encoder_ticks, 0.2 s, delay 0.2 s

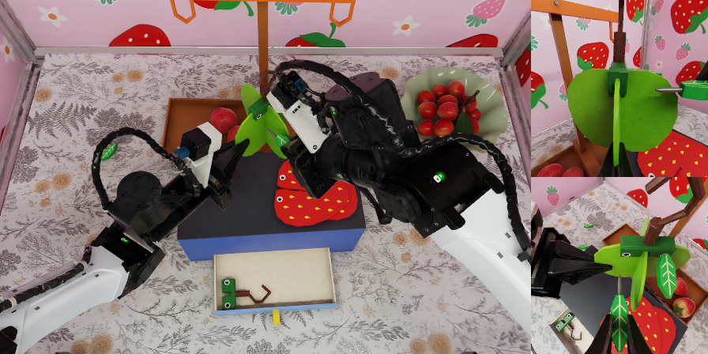R joints 38 85 91 -49 -6 -6, 314 -38 313, 51 53 -68, 72 -69 0, 15. L joints -33 84 37 48 12 0, 351 40 254, 71 -70 2, -70 -71 0, 3. Camera 5 -6 867, 43 1 -90, 0 -100 -1
2480,3020,3088,1492,1981,1981,15,1675,3006,2467,2593,2187,2049,3

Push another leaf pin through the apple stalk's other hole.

2483,3017,3094,1489,1991,1982,0,1675,3006,2467,2593,2187,2049,0
